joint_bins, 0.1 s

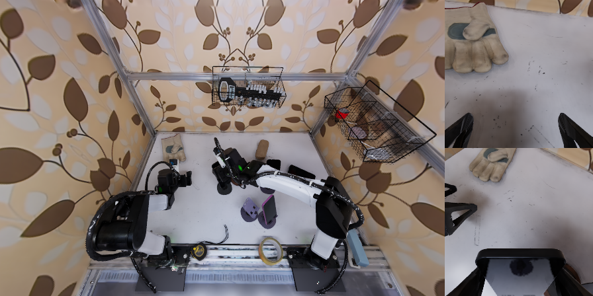R joints 51 108 83 -20 8 8, 345 80 156, 55 46 -70, 63 -77 -1, 71. L joints 1 88 22 32 6 -3, 368 291 61, 84 -10 -54, -5 -99 12, 93. Camera -61 63 802, 64 1 -77, 1 -100 0

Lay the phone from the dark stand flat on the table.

128 128 128 128 128 128 84 128 128 128 128 128 128 255
